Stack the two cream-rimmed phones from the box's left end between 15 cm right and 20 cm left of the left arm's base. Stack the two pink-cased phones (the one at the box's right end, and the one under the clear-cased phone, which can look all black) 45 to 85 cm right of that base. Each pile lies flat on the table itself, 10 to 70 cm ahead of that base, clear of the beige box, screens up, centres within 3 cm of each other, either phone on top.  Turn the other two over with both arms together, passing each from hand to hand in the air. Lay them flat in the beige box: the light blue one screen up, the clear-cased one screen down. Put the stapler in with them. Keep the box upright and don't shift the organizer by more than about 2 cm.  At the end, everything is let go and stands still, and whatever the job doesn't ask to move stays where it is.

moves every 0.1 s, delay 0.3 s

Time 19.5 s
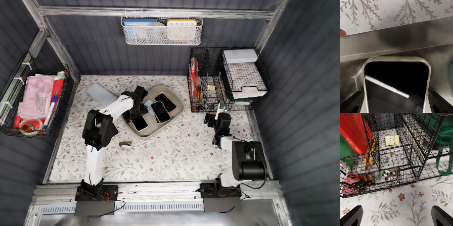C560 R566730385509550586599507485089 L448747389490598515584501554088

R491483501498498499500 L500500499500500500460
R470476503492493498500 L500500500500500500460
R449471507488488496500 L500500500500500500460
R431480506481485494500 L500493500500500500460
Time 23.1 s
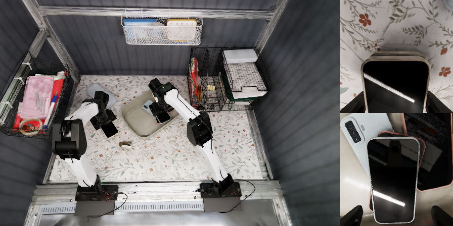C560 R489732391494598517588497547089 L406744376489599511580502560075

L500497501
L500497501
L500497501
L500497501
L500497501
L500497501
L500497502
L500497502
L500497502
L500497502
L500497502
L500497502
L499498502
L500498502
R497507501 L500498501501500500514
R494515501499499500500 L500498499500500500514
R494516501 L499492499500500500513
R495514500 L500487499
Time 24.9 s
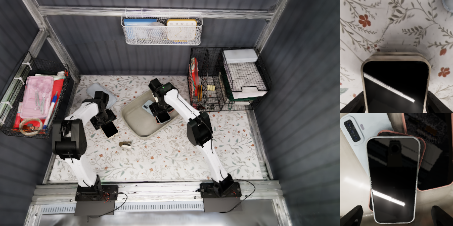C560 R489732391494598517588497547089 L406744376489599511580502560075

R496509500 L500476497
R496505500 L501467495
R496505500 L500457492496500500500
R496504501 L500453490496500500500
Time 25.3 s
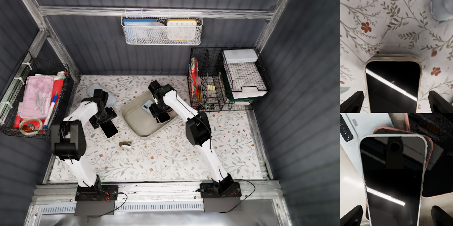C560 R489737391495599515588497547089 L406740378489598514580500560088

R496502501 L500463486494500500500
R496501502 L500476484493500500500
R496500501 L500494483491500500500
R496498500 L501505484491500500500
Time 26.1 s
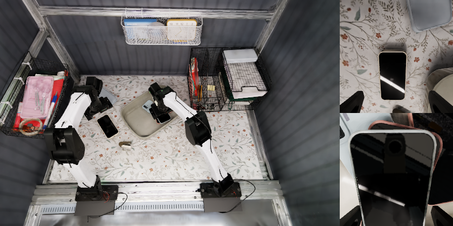C560 R488741391495599515588497547089 L405718379489598517580499560088

R497497500 L501508495496500500500
R497497500 L500507496497500500500
R497497500 L500507497
R497497500 L501507498
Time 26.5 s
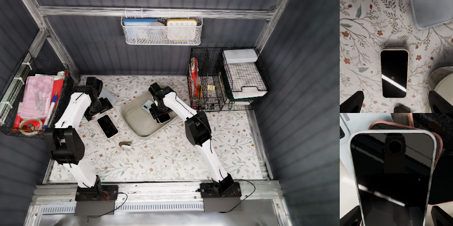C560 R488741391495599515588497547089 L405718378489598515580500560088

R497497500 L500506498
R497497500 L500506498
R497497500 L500506498
R497497500 L500504499
R498497500 L500502500
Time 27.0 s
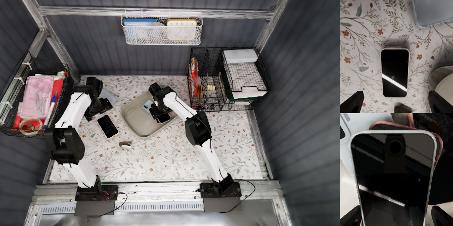C560 R488741391495599515588497547089 L405719377489598514580500560088

R498497500
R499497499
R499497499
R500498499
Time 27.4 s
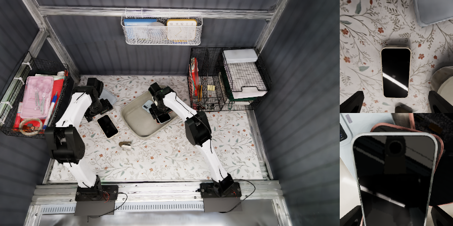C560 R488741391495599516588497548089 L405720377489599512580501560088

R500498499
R501497500
R502497501
R503497501
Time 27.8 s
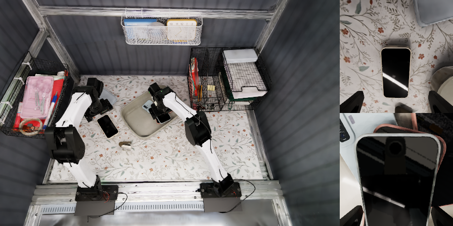C560 R487741391494599516588497548089 L405720377489599512580501560088

R502497501
R502497501500501500460
R502497501500501500460
R504497502501501499460
R503497503501501499460
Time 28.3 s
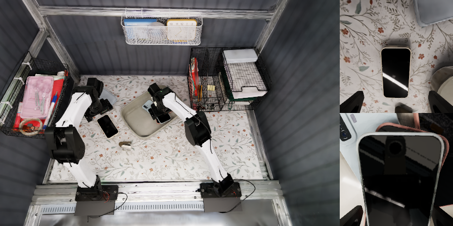C560 R487741391494599515588498548082 L405720377489599512580501560088

R503498502501501499460
R502497502
R501498502
R501491502 L508497499503503495500
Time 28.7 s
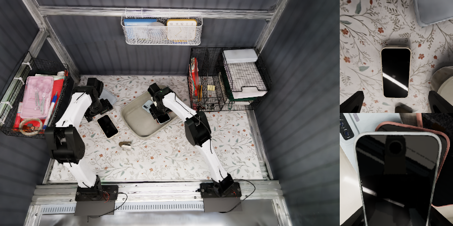C560 R487741390494599515588498548075 L405720377489599512580501560088

R501484502 L515495498506505490500
R496470506504500502490 L530489495511511480500
R491459509506500505490 L541479494518515472500
R489447502507501517490 L550470496524519466500
R489439493507501527490 L554467499527520463500
R489444479504501538490 L556468502527521462500
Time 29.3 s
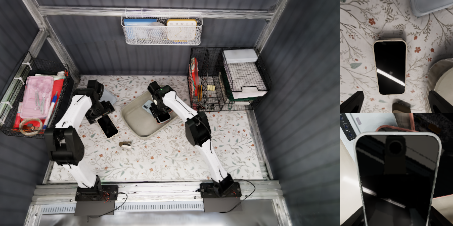C560 R487736391495599516588497548075 L410722374500599514582492557088

R484442480504501548490 L558469502527522461500
R478451483503501553490 L558466502528523460500
R473460484501499555490 L558462500530522459500
R470464481500497556490 L557458500531522458500
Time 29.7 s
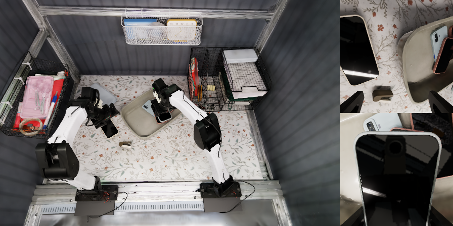C560 R489723384478596518588512546075 L425716370536589528580455539088

R470462477499496557490 L557455499532522458500
R472454476500496559490 L552454500531520461500
R473445476503495560490 L547453499530519465500
R476441478505495557490 L541452499528517469500
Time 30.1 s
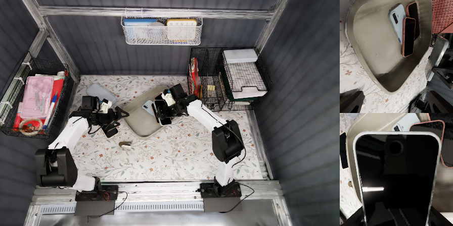C560 R490719375442579516578550537075 L441713367571562533561422517088

R479439479506494554490 L536452499527515471500
R483438479508494550490 L535458498525514474500
R488439477508494548490 L535464496522513477500
R492442477509494543490 L541465496521511480500
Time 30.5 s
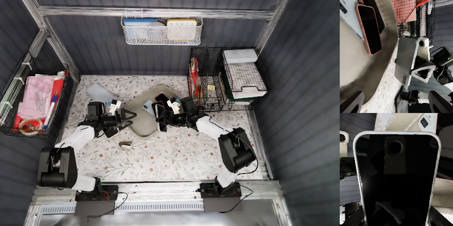C560 R487717366414549516551582526075 L455708366590530531533406494088

R494447477510493539490 L547464495520509483500
R495457480510493530490 L540467495518506487500
R497467483510493521490 L529471498515502491500
R497472485510493515490 L513474503513498494500
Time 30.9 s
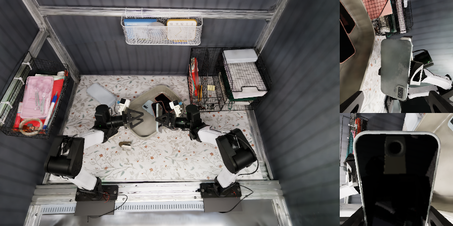C560 R484709362404519519523594523075 L468704366597508523512402482088

R497475488511494510490 L504478506511497496500
R497483488510494507490 L500482506510497497500
R497489489509495505490 L499484505509498497500
R497491489508495504490 L499485504509499497500
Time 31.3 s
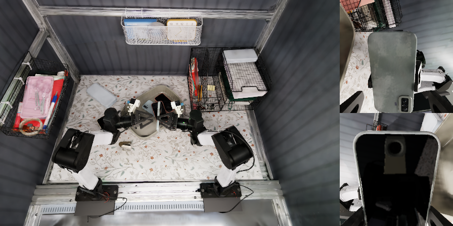C560 R484703361402502519507597524075 L478701363598500518504403476088

R498493490508496504490 L500485503508499498500
R499494493506497503490 L500488503507500498500
R500493497506499503490 L500492501505500499500
R500493499505500502490 L499495500503500499500
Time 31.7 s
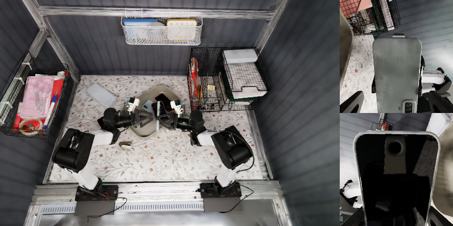C560 R484701360401499516503596527075 L478699364598498519503404473088

R500495500503500501490
R500498501
hold
hold
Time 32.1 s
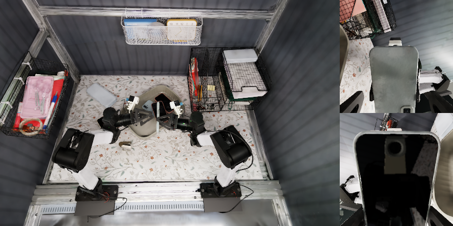C560 R483700358401496514500595532075 L478696365598495519502405468088

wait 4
L506502501499501501500
L512502503499502502500
L515502503
R500498501 L516503503
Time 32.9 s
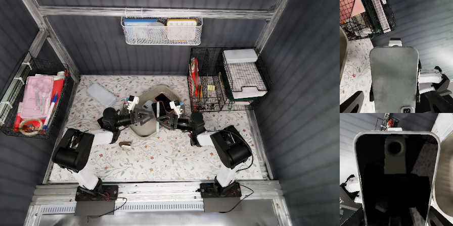C560 R483700358401496513500595532075 L478696365598495519502405468088

R500498501 L514506503
R500497501 L512506504
R500497501 L510504504
R500497501 L508503504
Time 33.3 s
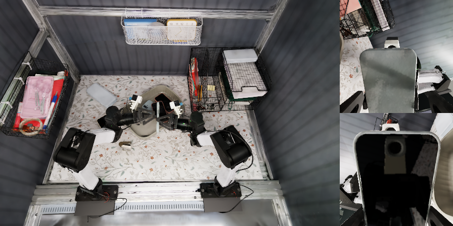C560 R483701358401496513501595531075 L482695364599496517501405468088

R500498500 L506503504
L504503504
L502503503
L502503503
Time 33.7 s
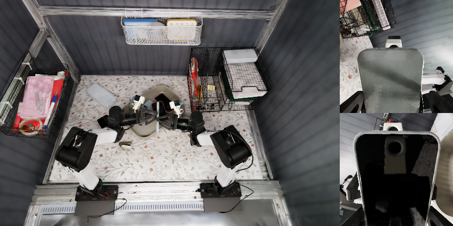C560 R483700358401496513501595532075 L484696365599496517502405469088

L502503503
L502502503
L502502502
L501501501
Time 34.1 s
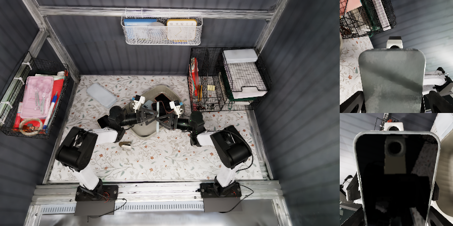C560 R483700358401496513501595532075 L485696365598496517502405469088

hold
hold
hold
L500500500500500500460
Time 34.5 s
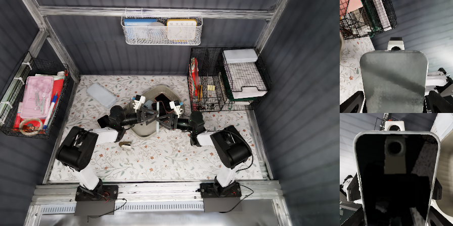C560 R483700358401496513501595532075 L485697365598497518503405468088

L500500500500500500460
L500499500500500499460
L500499500500500499460
L500499500500500500460
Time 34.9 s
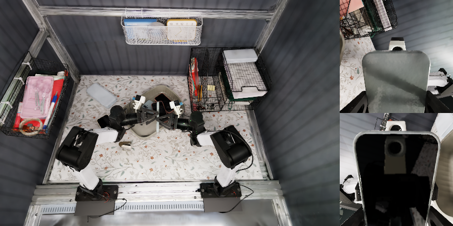C560 R483700358401496513500595532075 L485697366598497518503405469075

hold
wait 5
R500500500500500500515 L494500498
R500500500500500500515 L487500497
R507500500500500500514 L480503498498498504490
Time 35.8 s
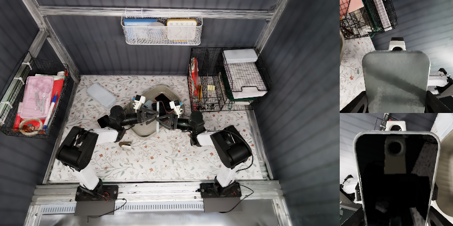C560 R483700358401496513501595532075 L485697366598497518503405469075

R513505499 L475504498496496507490
R526507498498500498500 L472508501492491515490
R538509495498500496500 L473512504488488520490
R544517494496499490500 L476515505486486526490
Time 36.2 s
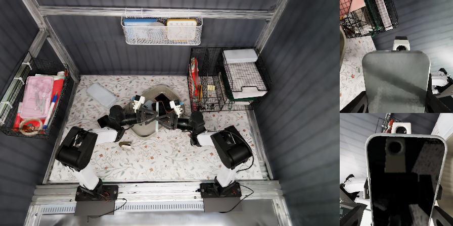C560 R484699358401495513500594533088 L483697366598499518505405470075

R544523493495498484500 L477516508485484529490
R540530492493496477500 L476518509484483531490
R537538491491496473500 L475522507482483532490
R535543491489495469500 L477521504483485530490
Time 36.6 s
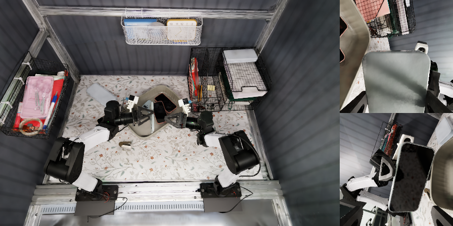C560 R495695359401496516502592540089 L476700368594521529526405484075

R539548489487496464500 L479518502484486527490
R540546485487496464500 L479518502483485529490
R540542482488496464500 L477521505481483531490
R541540479489496462500 L476523507480482532490
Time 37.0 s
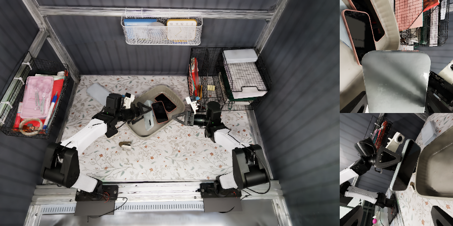C560 R504696360402513516519587545089 L470705373577552538554416505075

R540541477488496462500 L473524505480481532490
R543545475487496457500 L470526503479479533490
R546549475485497455500 L468526502478478534490
R549550476485497453500 L467531502478477535490
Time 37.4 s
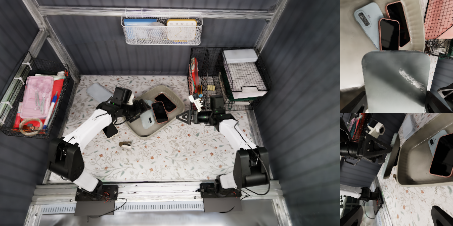C560 R513699363409537518542578547089 L466710377552577537574438526075

R551548478486498452500 L465536501477477536490
R552544480487499452500 L466547496480480532490
R553542481488499451500 L469554491483483528490
R549538481488499454500 L474555486488488519490
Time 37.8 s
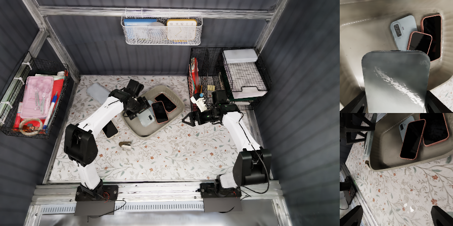C560 R524704362431570520569554549089 L462718382518594527582470549075

R547535481488500457500 L481551489493492512490
R540530482488500466500 L487536492497495507490
R533525483488501473500 L490525495499496504490
R523520483488501482500 L493517498500497503490
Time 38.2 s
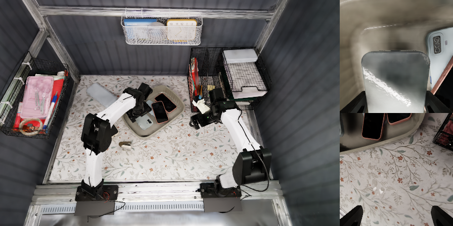C560 R536711362466592521585519549089 L456735383493599513578497562075

R516517483488500488500 L493514497500497503490
R510516483488500492500 L492513495499498503490
R507515483488500494500 L491514493498498504490
R506515483488500495500 L491511492497498504490
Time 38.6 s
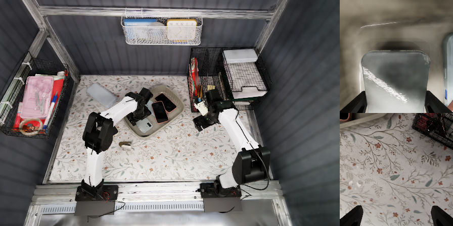C560 R544714362488597522588500548089 L455742382491599513577498563075

R505515483488500496500 L491509492497498504490
R504513484489500497500 L491507492497498504490
R503508486491500498500 L491507492497498504490
R502504490494500499500 L490507491496498504490
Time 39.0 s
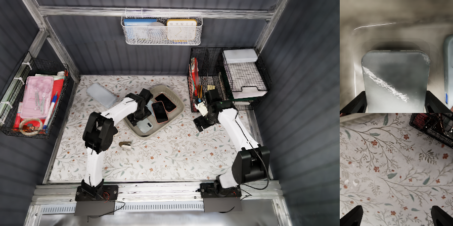C560 R545715361491598520588498548089 L455744383492599514577497564075

R501502494497500499500 L490507491496498504490
R500500498 L491506491496498504490
L492505492497498503490
L494503494498499502490
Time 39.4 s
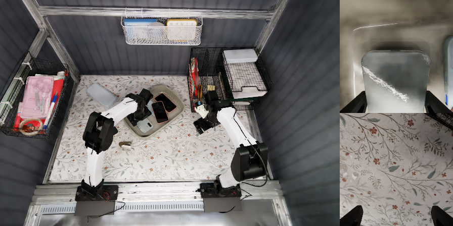C560 R546717358493599512588500548089 L455744383491599515577497564075

L497501497
L499498499
L500497501
L501497501
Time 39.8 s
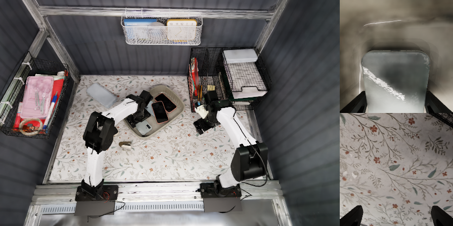C560 R546717357494599512587500549089 L453746381488599512576502565075

L501498501
L501497501
L501497501
L501498501
L501498501
L501498501
L501498501
L501498501
L500498501
L500498501
L500498501
L501498501
R492501505501501501500 L500498500500500500514
R483501510 L500499500500500500509
R465503522503504502500 L499492500500500500508
R451504532505506502500 L500486500
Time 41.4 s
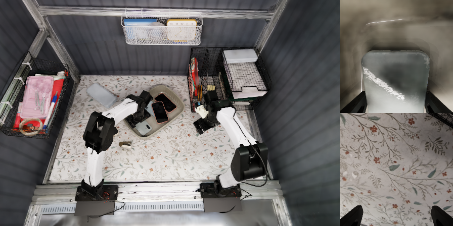C560 R546717357494599512587500549089 L453746380488599511576502565075

R441505540507508503500 L500473500
R437505544508510503500 L500462500
R437504546508512503500 L496446496500501500500
R437504546508513503500 L492435491499503501500
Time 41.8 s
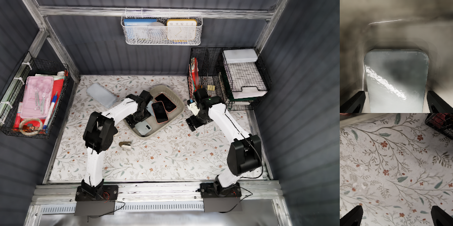C560 R534718363493599513587500548089 L453745380488599511576502565084

R437505546508513503500 L476441475497511501500
R438506545507513503500 L462451461496520502500
R441511543507513503500 L447475448494527502500
R445517539506512502500 L444493445493531502500
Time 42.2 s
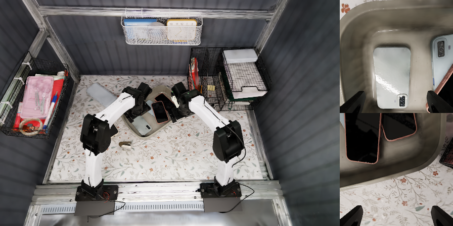C560 R511720377491597521590499543089 L453728382490598515577498564084

R461530527503510500500 L454506453494532501500
R474540519502508499500 L466510466496531499500
R491538509500506499500 L481509480498526497500
R497530509502505500500 L488507488499521497500
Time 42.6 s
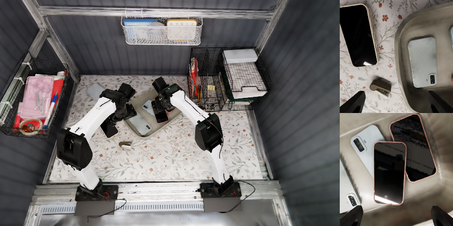C560 R489723391489595530594500534089 L436716366490599514588502547084

R500518507502503500500 L498506496500514497500
R500512506502502500500 L502506499499510497500
R500509505 L505506501499506497500
R501509504 L504507501499504497500
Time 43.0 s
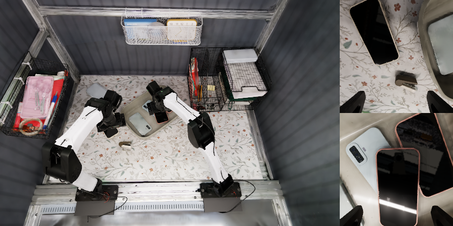C560 R485732393491595529595500530089 L426717357493599513596504527084

R502509503 L504507501499502497500
R503510502 L504507501499502498500
R503509502 L503505501
R503508501 L502504501
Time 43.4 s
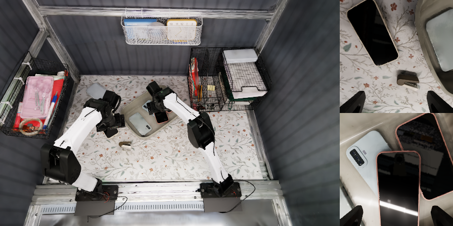C560 R484733394490595531596500529089 L427717357494599514598503522084

R501504501 L501504500
R501502501 L500504500
L500503500
hold
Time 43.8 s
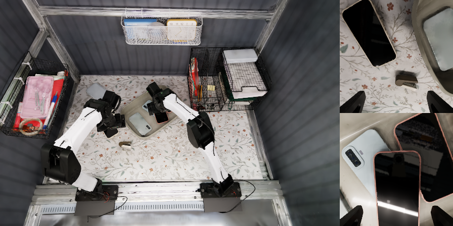C560 R485735394491595531596499529089 L427718357496599514598501520084

hold
hold
hold
hold
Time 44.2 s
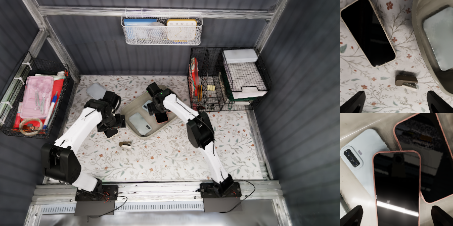C560 R485735395492595531596499529089 L427718357496599513598501520084

hold
R500506500502499499500
R500513501504497499500
R500515501504497499500
R498507502504497500500
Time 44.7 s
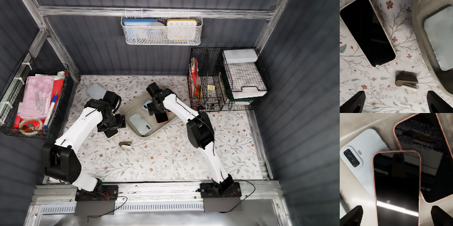C560 R485735395492595531596499529089 L427719357496599513598501520084

R495496506505498502500
R494495505505498502500
R497499502503498501500
R498501501502498501500
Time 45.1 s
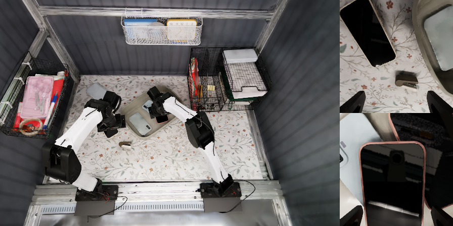C560 R486742394494595531596497529089 L427719357496599513598501520084

R497500501502498501500
R497500501502498501500
R498500500
hold
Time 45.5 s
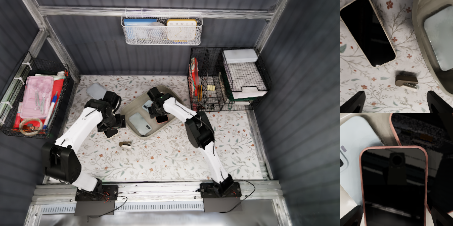C560 R485743395493594533596497529089 L427719357496599513598501520084

hold
hold
hold
hold
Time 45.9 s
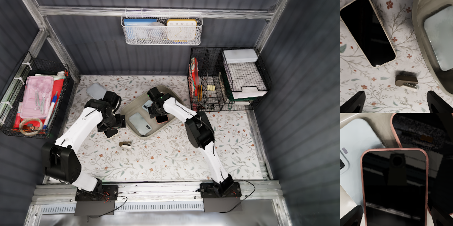C560 R485743395492594534596497529089 L427719357496599513598501520084

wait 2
R499500499501498500460
R499500499501498500460
R500500498500498499460
R500500498500498499460
R500500498500498499460
R500500498
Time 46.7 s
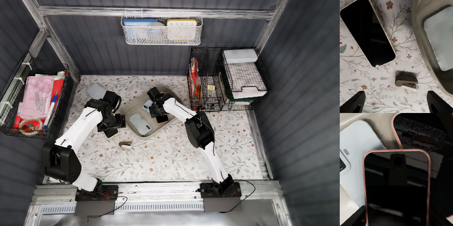C560 R485743395492594534596498529075 L427719357496599513598501520084

R500500498
R500493498
R500487498
R499471499501499500490
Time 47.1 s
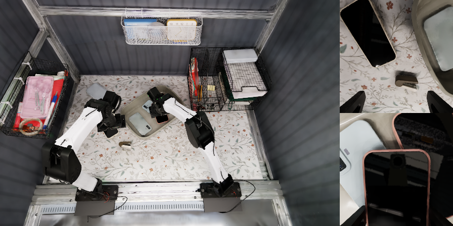C560 R485743395492594534595498530075 L427719357496599513598502520084

R497456501
R500430500503499502490
R501409502506499505490
R523421485505497504490
R545431469504496503490
R561447456502494503490
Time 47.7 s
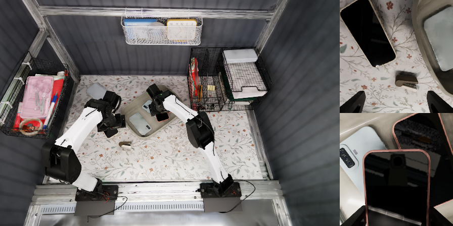C560 R485736395493594533595497531075 L427719357496599513598502520084

R566459461503494505490
R563471466504493507490
R558478466504491507490
R555480465505490507490
